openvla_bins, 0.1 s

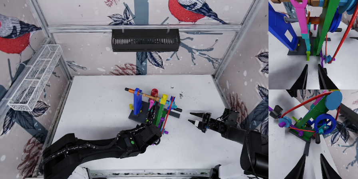R 317 154 854, -81 -24 53, 21 -97 -11, 37. L 78 189 799, 30 -24 93, 94 27 -23, 25. Camera 876, 0 -65 -76

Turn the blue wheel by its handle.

123 126 129 130 126 129 105 123 116 124 128 140 139 67
